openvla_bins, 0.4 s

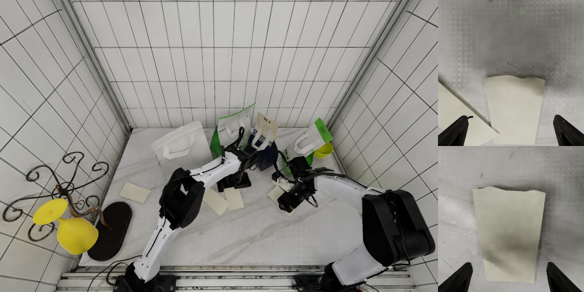R 292 233 814, -9 56 83, 77 -49 41, 81. L 56 183 844, -5 59 81, 98 -14 16, 90. Camera 803, 0 -64 -77

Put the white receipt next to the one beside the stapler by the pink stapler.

151 61 102 139 132 172 223 127 137 137 128 130 130 247
